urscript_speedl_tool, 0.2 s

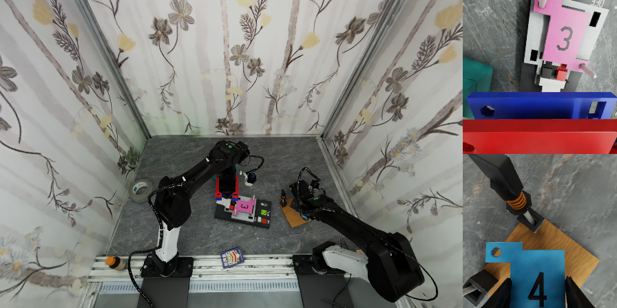R 333 837 369, 25 87 42, 84 2 -55, 54. L -16 742 410, -2 100 -4, 0 -4 -100, 60. Camera 908, 0 78 63, 100 0 0

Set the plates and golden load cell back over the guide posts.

speedl(in_tool([0.000, 0.000, 0.000, 0.00, 0.00, 0.00]), a=5) # right
rq_move(129) # right
speedl(in_tool([0.091, 0.059, 0.019, 0.00, -0.01, 0.22]), a=5) # left
rq_move(105) # left
